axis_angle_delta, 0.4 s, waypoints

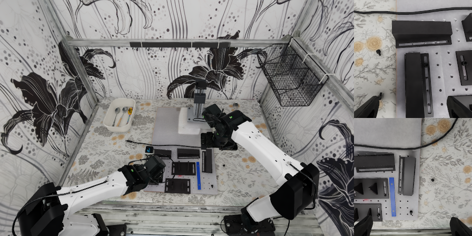R 267 -199 200, 25 -4 -97, -12 -99 1, 91. L 232 99 90, 58 -7 -81, -16 -99 -3, 83. Camera -128 -11 869, 65 -3 -76, -7 -100 -2

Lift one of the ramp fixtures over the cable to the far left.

right position: 0.0 0.0 0.0; rotation: 0.26 -0.94 0.21 0.1
left position: 0.0 -0.1 -0.7; rotation: -0.30 -0.93 0.20 11.1; gripper: 6.6
